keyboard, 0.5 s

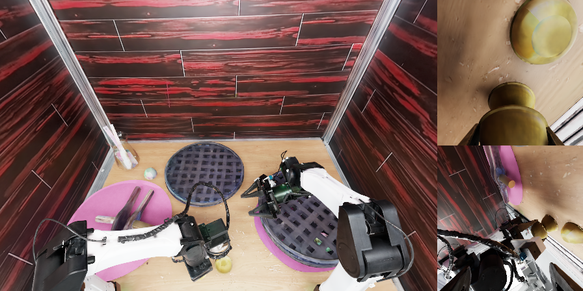R 82 620 338, -93 35 -13, 37 86 -34, 77. L -88 744 196, 0 100 1, 49 1 -87, 59. Camera 796, -2 71 70, 100 3 0

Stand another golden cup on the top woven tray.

R> x1 L> d1 r6 w1 l1 x1
